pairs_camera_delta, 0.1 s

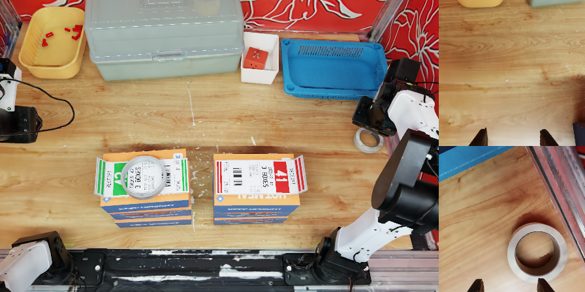R 383 -60 919, 12 14 98, 90 41 -17, 39. L -386 -46 707, -4 -10 99, 100 3 5, 40. Camera 852, 5 -47 -88

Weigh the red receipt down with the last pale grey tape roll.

R: position x=+0 y=+2 z=+0 rotation rx=-0.4 ry=-0.2 rz=+0.0 grip=+1 | L: position x=+0 y=-2 z=-2 rotation rx=+0.4 ry=+0.1 rz=+0.2
